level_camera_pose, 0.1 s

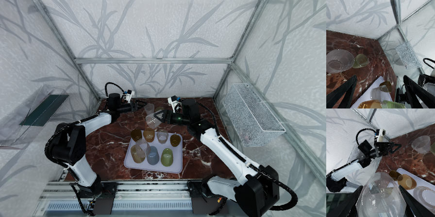R -18 496 357, -87 32 37, 46 79 40, 73. L -137 577 507, 88 23 42, 42 -79 -44, 95. Camera 799, 0 77 64, 100 0 0
R495624339413532537546579540073 L466644377588523542542421456095

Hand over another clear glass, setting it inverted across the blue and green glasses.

R496624331418547532557564551057 L464652379586538534551434445095
